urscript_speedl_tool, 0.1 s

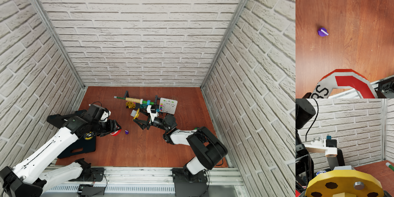R -57 621 377, -94 -18 28, 27 11 96, 76. L -191 681 316, 48 84 27, 85 -52 8, 66. Camera 881, 0 78 63, 100 0 0

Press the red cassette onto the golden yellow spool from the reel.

speedl(in_tool([0.000, 0.000, 0.000, 0.00, 0.00, 0.00]), a=5) # right
rq_move(66) # right
speedl(in_tool([0.075, 0.102, -0.026, -0.38, -0.13, -0.37]), a=5) # left
rq_move(93) # left
